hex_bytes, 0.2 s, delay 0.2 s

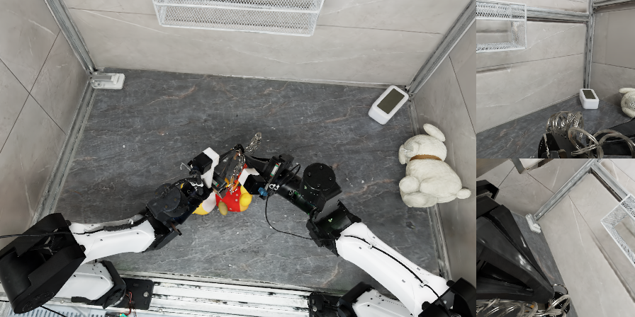R 31 653 335, -78 8 62, 39 -70 59, 2. L -8 667 351, 67 -15 73, 74 3 -67, 2. Camera 924, 1 89 46, 100 -1 0

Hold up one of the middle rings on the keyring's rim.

8018028067F18017FEFFF800800800800800800FFF
